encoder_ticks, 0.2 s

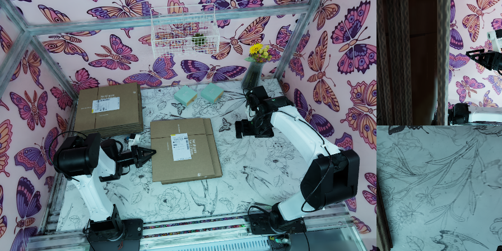R joints 13 92 77 -65 -1 13, 314 -231 148, 16 6 -99, 2 -100 -6, 94. L joints 7 118 25 60 81 -57, 296 170 60, 25 -96 -9, 3 -8 100, 6. Camera -82 12 876, 53 0 -85, -4 -100 -3
2194,3095,2920,1312,2041,2191,94,2127,3395,2335,2726,2965,1396,6

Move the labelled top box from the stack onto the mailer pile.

2122,3031,2870,1322,2058,2114,95,2126,3370,2334,2704,2958,1397,0
